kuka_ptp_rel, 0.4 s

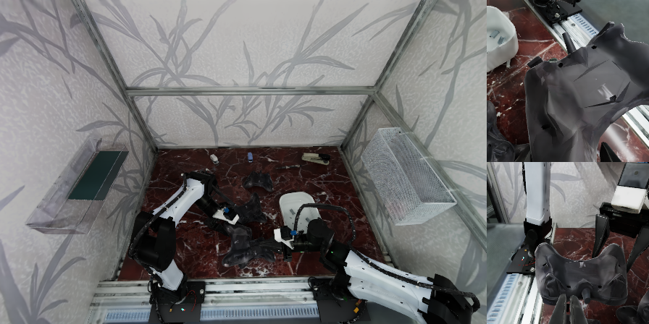R joints 48 53 19 22 -41 -7, 113 -9 211, 1 99 -14, 100 -1 -1, 2. L joints -18 98 74 -85 49 113, 188 104 165, -46 -64 -62, -83 56 3, 52. Camera -82 64 912, 62 -2 -79, -2 -100 0

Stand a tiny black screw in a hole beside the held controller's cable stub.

R: PTP_REL {A1 3.74, A2 5.77, A3 1.01, A4 10.01, A5 5.48, A6 1.71}
R: GRIP(0.0)
L: PTP_REL {A1 0.00, A2 -0.05, A3 -0.10, A4 -0.05, A5 0.28, A6 0.01}
L: GRIP(12.1)
